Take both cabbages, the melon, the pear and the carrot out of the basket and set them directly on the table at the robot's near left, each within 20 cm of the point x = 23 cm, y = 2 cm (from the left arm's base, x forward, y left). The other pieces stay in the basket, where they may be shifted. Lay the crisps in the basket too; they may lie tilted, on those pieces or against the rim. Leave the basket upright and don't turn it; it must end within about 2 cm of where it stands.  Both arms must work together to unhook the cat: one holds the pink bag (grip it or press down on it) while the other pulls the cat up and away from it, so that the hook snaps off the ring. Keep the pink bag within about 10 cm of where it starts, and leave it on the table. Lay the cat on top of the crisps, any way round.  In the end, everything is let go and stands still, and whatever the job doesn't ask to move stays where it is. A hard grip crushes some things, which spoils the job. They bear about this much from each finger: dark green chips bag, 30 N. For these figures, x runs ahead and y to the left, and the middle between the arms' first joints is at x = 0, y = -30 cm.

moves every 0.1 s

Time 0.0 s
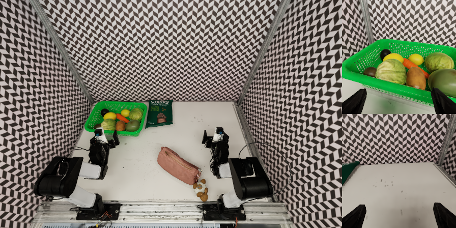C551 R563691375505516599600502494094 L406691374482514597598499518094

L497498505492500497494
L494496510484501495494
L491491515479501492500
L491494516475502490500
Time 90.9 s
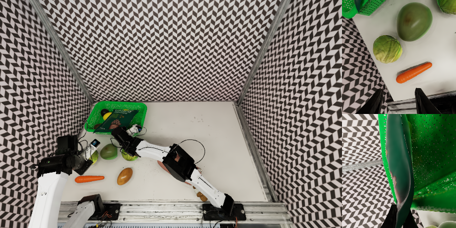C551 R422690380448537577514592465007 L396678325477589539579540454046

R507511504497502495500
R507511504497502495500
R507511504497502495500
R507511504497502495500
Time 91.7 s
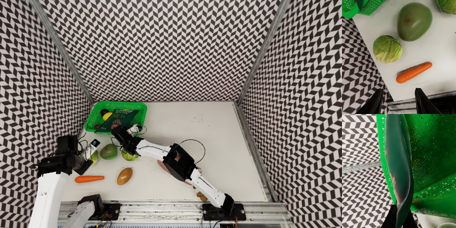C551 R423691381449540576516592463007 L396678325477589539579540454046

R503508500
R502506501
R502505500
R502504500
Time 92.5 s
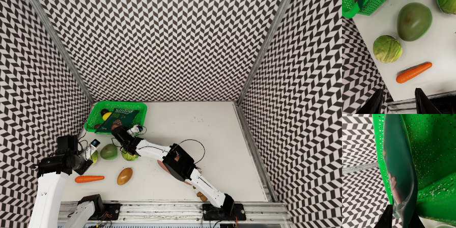C551 R423692382451541577517591462027 L396678325477589539579540454046

R499492503500500501518
R499498500
R497498499
R497498499
R497498499
R497498499
R497497499
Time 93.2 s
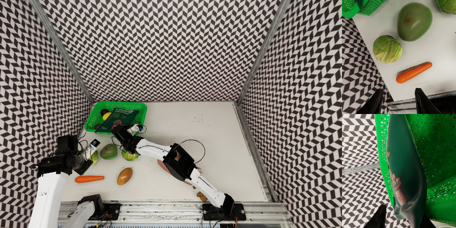C551 R424692382451542577517591462036 L396678325477589539579540454046

R497498499
R501492494
R504487489
R511481479
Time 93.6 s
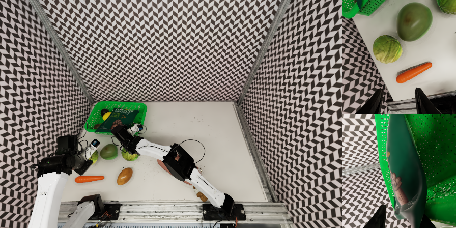C551 R424692382451541577516591462036 L396678325477589539579540454046

R519475469
R528466468500497497500
R529457469501496496500
R527447474503495497500
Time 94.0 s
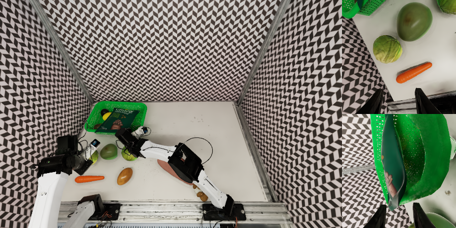C551 R433691375454547575523588459036 L396678325477589539579540454046

R528438480504493496500 L511499501499505499540
R529437482505492495500 L521499502498510499540
R532440483504491494500 L530498503497514498524
R527454485504492495500 L522498502498509498500
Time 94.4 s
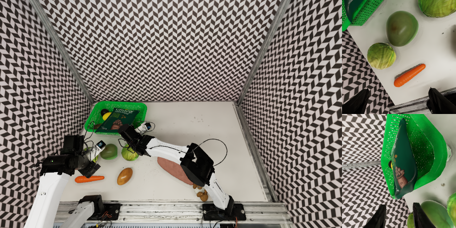C551 R440677370452548573530587462036 L403679325483590540572539442087

R532462486503492492540 L522496503498508497500
R536467485503491490540 L524495504499509497500
R542467482502490488539 L530493505499512496500
R534466485503491492518 L523494504499508497500
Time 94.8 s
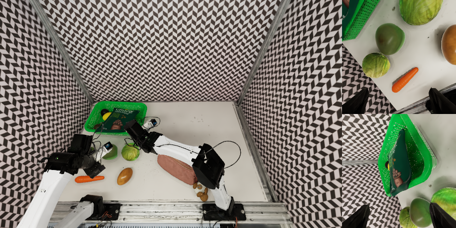C551 R450672368453554570542583464087 L411679326489592539564536432088

R536468484504490492510 L524494504499508496500
R539475482504489491500 L527494504498509496500
R545482480503488487500 L532494505498512495500
R536481484503490491500 L525494505499508495500
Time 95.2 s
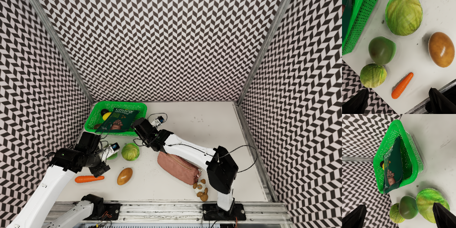C551 R462669365455559567553578467092 L419679327496593537555533423088

R536481484504489491500 L525495504499508495500
R538486481504488490500 L529494505499510495500
R545492479503488488500 L535493506498513495500
R536489483503490491500 L527493506499509495500
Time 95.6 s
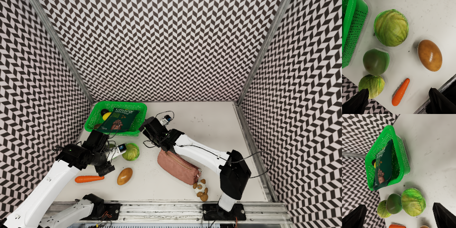C551 R474669361457564563565571472092 L427679327502594533545529415088

R535488483504489491500 L527493506499509495500
R536490482504488490500 L529494505499511494500
R544495480503487488500 L536492507499514494500
R536492483503489491500 L530493507500511494500
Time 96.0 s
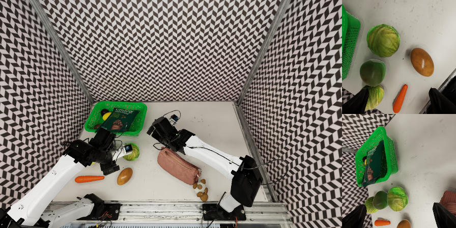C551 R485669358460569560575563477092 L434679328508595529536524410088

R535492483504489491500 L531493507500512494500
R536494481504488490500 L532493507500513494500
R543498479503487488500 L538492508499516494500
R535495483503489491500 L531493507500513494500
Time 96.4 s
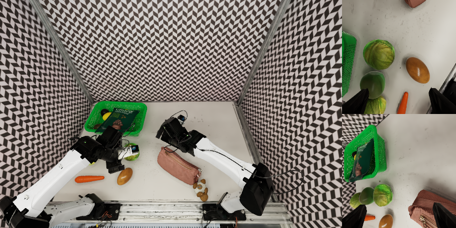C551 R497670355464573557583554484092 L443679329514596525525521405088

R535495483504488491500 L532493507500513494500
R536498481504487489500 L533493506499514494500
R543501479503487487500 L539492507498517494500
R534497482503489490500 L532493506499513494500
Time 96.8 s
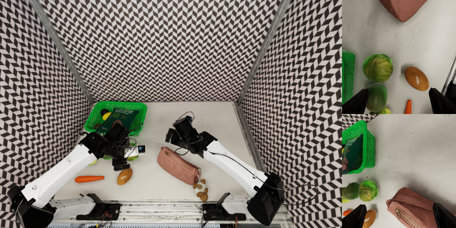C551 R508671352468577555589544491092 L451679330519596520513518402088

R533496482503488491500 L532493505499514494500
R535499481503488490500 L533493504499515494500
R543502479503487488500 L539493505498517494500
R533499481503489491500 L532494504498514494500
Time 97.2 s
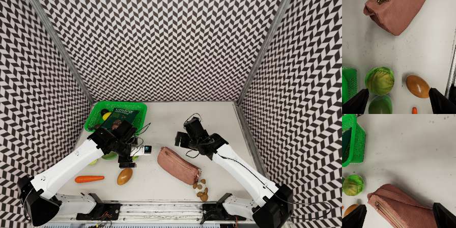C551 R520672348473580553594534498092 L459678331524596515500516401088

R532497481503488491500 L532494503498514494500
R534497481503487490500 L534493503498515494500
R542499480502487489500 L539493503498517494500
R532498481502489491500 L532495502498514495500
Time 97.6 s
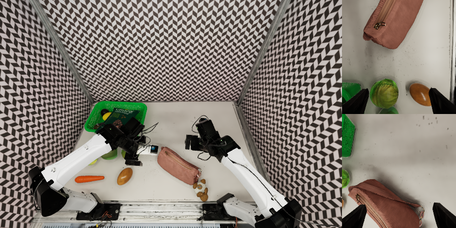C551 R533672346478582553597523503092 L468678332529595509487514402088

R530497480502488491500 L531496502497514495500
R531498480502487491500 L533495502497515494500
R539498479502487490500 L539495502496518494500
R530497481502489493500 L531497499496515495500
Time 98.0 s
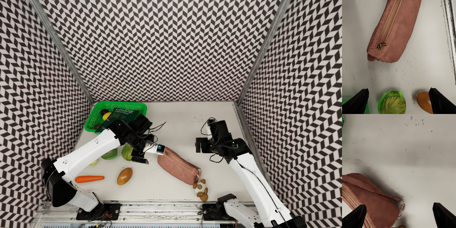C551 R545671342484584552599514508092 L477677334533594504474513404088

R512498484502489496500 L535499498496516495500
R499500488502490499500 L538500498495518495500
R495500491502492500500 L542500499495518495500
R495499493502494501500 L539503498495516496500
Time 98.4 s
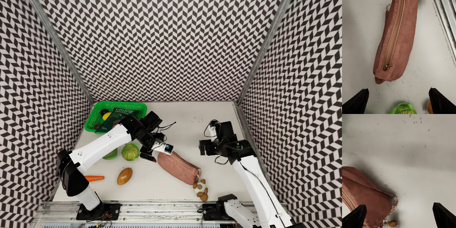C551 R548671340484585550598510514092 L488678336535593497460512409088

R495498493503496501500 L531504495495513497500
R495498494503496502500 L526503495495511497500
R497497495503497502500 L522502495495510497500
R496497498502498502500 L518502496495508497500
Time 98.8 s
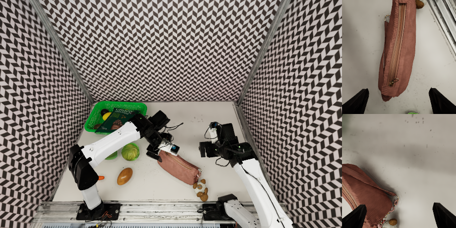C551 R547671339482584551598511517092 L495679336536593492452511413088

R497498500 L516502495496507498500
R498500501 L515502494496506498500
L515502495496506498500
L514502495496506498500
